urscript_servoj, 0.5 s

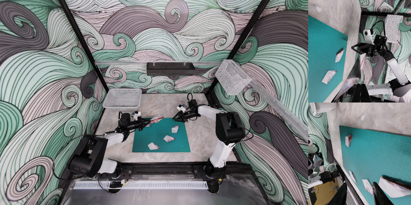R joints 8 113 73 -41 -55 9, 353 -117 95, -1 82 -57, 6 -57 -82, 40. L joints -13 85 27 38 54 -76, 298 93 156, 35 -91 -20, 12 -17 98, 1. Camera -58 59 800, 65 0 -76, 0 -100 0
servoj([0.1385, 1.9707, 1.2658, -0.7070, -0.9519, 0.1620]) # right
rq_move(143) # right
servoj([-0.2248, 1.4896, 0.4691, 0.6616, 0.9384, -1.3324]) # left
rq_move(252) # left

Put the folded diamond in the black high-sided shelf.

servoj([0.2559, 1.7347, 0.7077, 0.4602, -0.9892, 1.1243]) # right
servoj([-0.2177, 1.4751, 0.4670, 0.6655, 0.9650, -1.3152]) # left
rq_move(255) # left
